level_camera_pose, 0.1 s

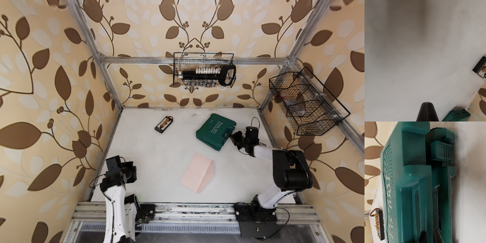R 316 821 544, -32 60 73, 49 77 -42, 7. L -262 798 323, 11 80 59, -13 -57 81, 0. Camera 893, 0 77 63, 100 0 0
R579705386468560573549577458007 L434700331511580559487443581000

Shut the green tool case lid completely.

R578698388474573563560563451000
